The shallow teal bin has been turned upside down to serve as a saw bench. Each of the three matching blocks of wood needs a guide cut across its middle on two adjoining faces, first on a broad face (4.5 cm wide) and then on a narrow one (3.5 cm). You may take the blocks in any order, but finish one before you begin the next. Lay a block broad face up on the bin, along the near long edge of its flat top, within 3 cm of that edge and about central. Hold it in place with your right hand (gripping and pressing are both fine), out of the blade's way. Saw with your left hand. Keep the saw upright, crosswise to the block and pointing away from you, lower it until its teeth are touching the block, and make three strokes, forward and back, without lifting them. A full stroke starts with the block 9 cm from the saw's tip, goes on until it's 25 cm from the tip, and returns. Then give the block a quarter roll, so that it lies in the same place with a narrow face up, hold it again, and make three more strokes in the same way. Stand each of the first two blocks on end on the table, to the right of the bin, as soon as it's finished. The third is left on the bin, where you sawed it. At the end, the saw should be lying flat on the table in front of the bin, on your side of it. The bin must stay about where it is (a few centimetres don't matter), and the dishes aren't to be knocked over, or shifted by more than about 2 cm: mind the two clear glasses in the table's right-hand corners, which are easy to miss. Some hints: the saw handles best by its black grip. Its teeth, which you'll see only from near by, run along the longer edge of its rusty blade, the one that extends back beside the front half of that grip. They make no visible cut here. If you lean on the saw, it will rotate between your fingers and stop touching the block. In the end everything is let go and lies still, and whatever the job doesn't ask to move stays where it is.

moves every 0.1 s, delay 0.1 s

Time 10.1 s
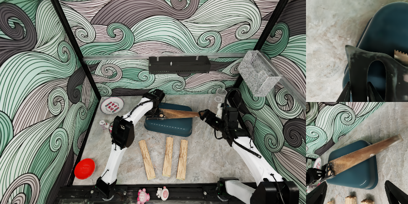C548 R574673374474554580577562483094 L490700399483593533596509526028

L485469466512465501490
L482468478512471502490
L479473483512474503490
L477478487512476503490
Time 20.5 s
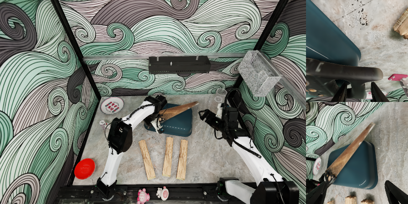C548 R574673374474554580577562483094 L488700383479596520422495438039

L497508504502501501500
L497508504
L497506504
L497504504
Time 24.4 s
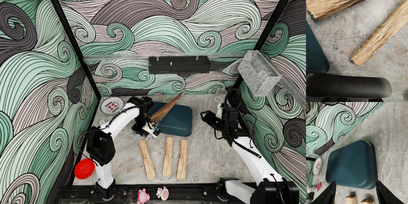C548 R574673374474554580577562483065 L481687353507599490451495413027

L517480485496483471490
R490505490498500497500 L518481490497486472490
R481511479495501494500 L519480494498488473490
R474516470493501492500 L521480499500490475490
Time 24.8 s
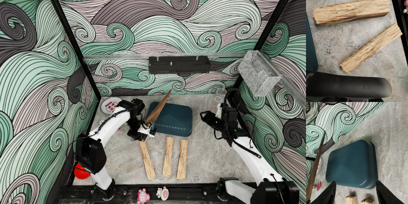C548 R571673373473555579578560485065 L479684345528595484469493405027

R477519465491503491500 L522481501501491475490
R483523465490505490500 L521480501501491475490
R487525465490507489500 L520479502501491474490
R489527464490507488500 L520477504502491474490
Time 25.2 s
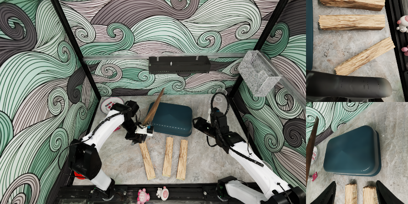C548 R561676364474561575583554485065 L479683341540590483480490403027

R490526463490507488500 L521476506503492474490
R492525464491508488500 L521476506504493474490
R494525463492508488500 L521475508504493473490
R496526463493508487500 L520474508505493473490
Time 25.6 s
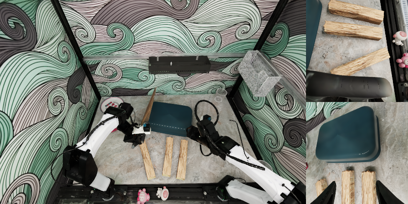C548 R552682353480569569588544482065 L479681339553583485492487401027

R498526464493509487500 L520472510505493473490
R500527464494509486500 L520471511507493472490
R501528464494509485500 L520469512507493472490
R501525465495508486500 L520468512508494472490
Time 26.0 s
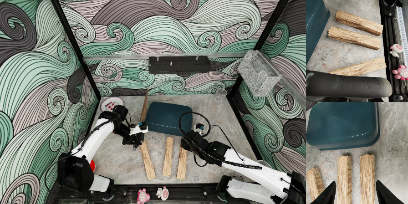C548 R544689339487576564593532481065 L480678337567574490505482402027

R503523466497508486500 L519466513509494472490
R502519466498508486500 L519464514511494472490
R502516467499507487500 L518463515512494472490
R501513468500507488500 L518460516513495472490
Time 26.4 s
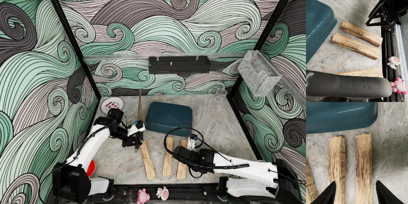C548 R539697328495581559596520480065 L480676336576565496515478404027

R502511468502507488500 L517458518514495472490
R503511468502506488500 L517457518515495473490
R508505481503506490500 L515461517516499477490
R511503485504506491500 L514461516517500479490
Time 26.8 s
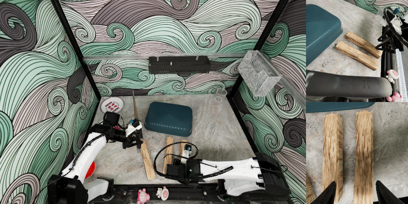C548 R535703316502583556597511480065 L481673337584555506525473407027

R510501486504505491500 L513461516518501480490
R508502484504503490500 L512463515518501481490
R509502486504503490500 L511462514519502483490
R511500490504503491500 L511462514520503484490
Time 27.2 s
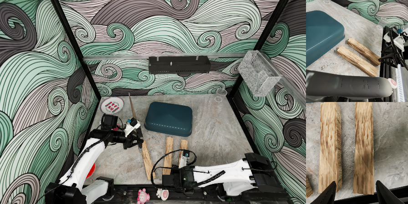C548 R533705310505583556597508479065 L482672338587547512530467410027

R512499493504503491500 L511463514521504486490
R512499494504503491500 L510464513521504487490
R513499495504502491500 L510464513522505488490
R514498498503502492500 L510466509520502485490
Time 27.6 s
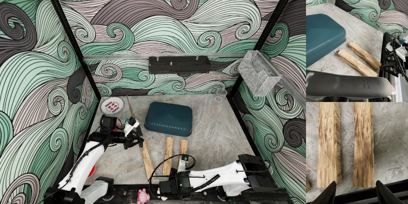C548 R531706306508582556597506478065 L483670338589544516533464413027

R515496501503502492500 L509466506519499482490
R514495502503501492500 L509467503518497481490
R514496502503501492500 L509463506520500484490
R514496502503501492500 L510459511523503488490
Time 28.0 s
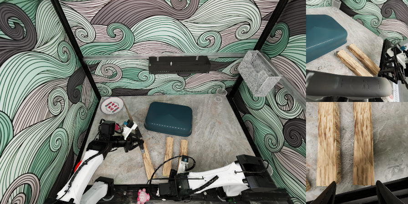C548 R531706305508582556597506477065 L482672336590537523538457418027

R515497502503501492500 L509457514526506491490
R513496502503500493500 L509459512527507493490
R511496503503500494500 L509462510526507494490
R507497503502500496500 L509463509526508494490
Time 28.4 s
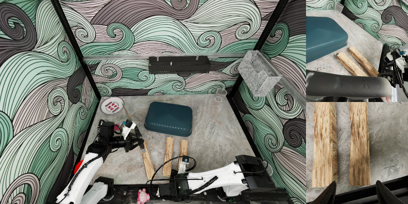C548 R533706305512582557597503476065 L483671337591534525539455420027

R504497503502500497500 L508464510525507494490
R502498503 L507467510524506495490
R500499502 L505471511521504496490
L503475511518502497490
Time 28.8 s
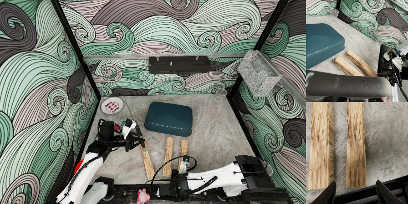C548 R535705305515580558597500476065 L484668337593529523534460415027

L502479510515500498490
L501485508511499499490
L500491506507499499490
L500495505505499500490
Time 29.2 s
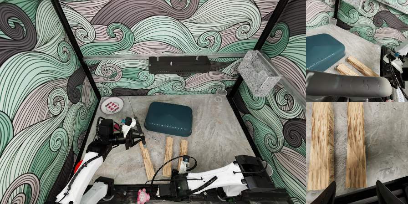C548 R535705306515580558597499476065 L485663339594524524531469410027

L499497504
L499499503
L499500502
L499501502
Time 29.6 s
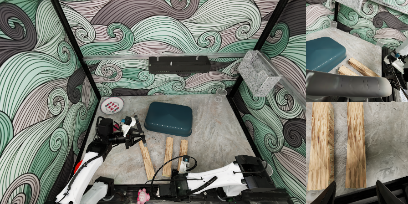C548 R535705306515580558597499476065 L485662339594523525531472409027

L499501502
L499501501
hold
R500512504
R501521507
R503528508
R504522507
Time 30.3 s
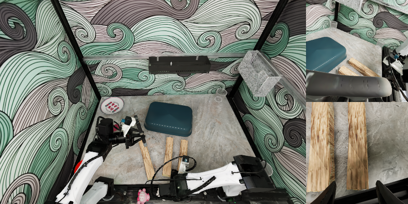C548 R535708306514580558597500476065 L485662340594523525531472409027

R501518506
R500516506
R503517507
R504515506
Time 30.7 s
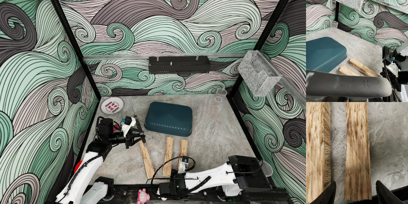C548 R535714308514580558597501476065 L485662340594523525532472409027

R503513505
R503512505
R504512505
R505512505
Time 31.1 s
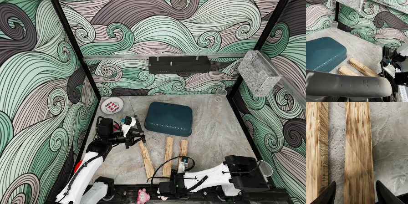C548 R535717309514580558597501476065 L485662340594523525532472409027

R504510504
R504507504
R504504503
R505503503
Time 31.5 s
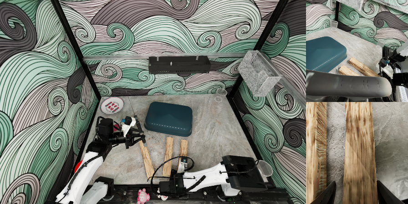C548 R534719310513581558597502476065 L485662340594524525532472409027

R506503502
R506503502
R506503502
R503501501
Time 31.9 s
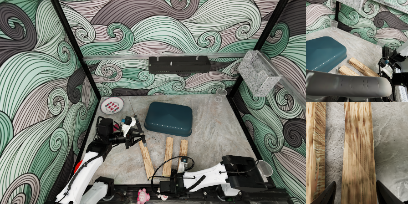C548 R535720310514580558597501476065 L485662340594524525532472409027

hold
hold
hold
R500500500500501500460
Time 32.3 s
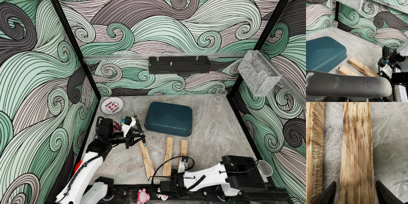C548 R536720310514580558597500477065 L485662340594524525532472409027

R500500500500501500460
R500500500500501500460
R500500500500501501460
R500500500500501500460
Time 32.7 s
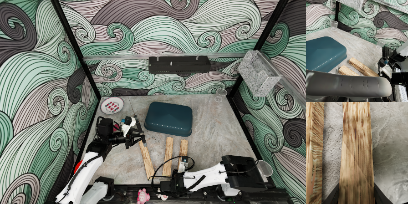C548 R536720310514580558597499477045 L485662340594524525532472409027

R500500500500501500460
R500481500
R500462500
R499445500
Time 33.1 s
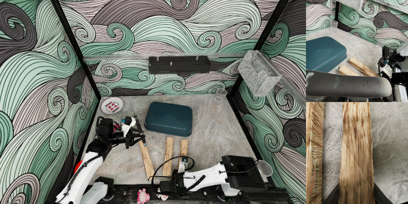C548 R536719310515580558597499476045 L485662340594524525532472409027

R500434500
R506452500
R512473500500500496490
R513489500500500495490
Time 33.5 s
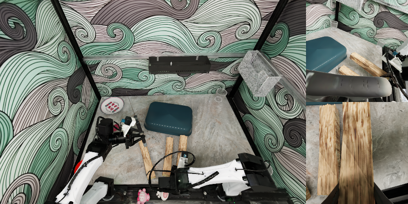C548 R533704310512581558597503476045 L485662340594524525532472409027

R509493501
R505493501
R503493500
R502494500
